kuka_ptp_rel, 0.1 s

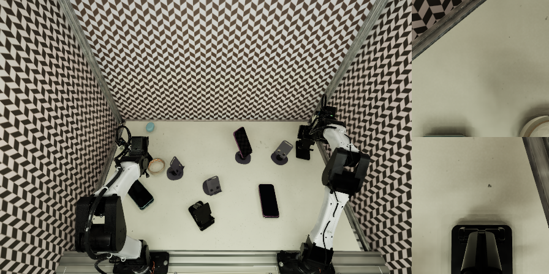R joints -17 131 112 -40 -2 -2, 546 -461 98, 50 -13 -86, -26 -97 -1, 93. L joints 1 86 56 -25 -29 -34, 367 393 135, 48 49 -72, 71 -71 -1, 93. Camera -112 63 905, 63 0 -78, 0 -100 0

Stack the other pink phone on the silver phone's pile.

R: PTP_REL {A1 0.47, A2 -2.28, A3 -2.04, A4 -0.02, A5 -0.91, A6 -1.19}
R: GRIP(93.8)
L: GRIP(93.6)
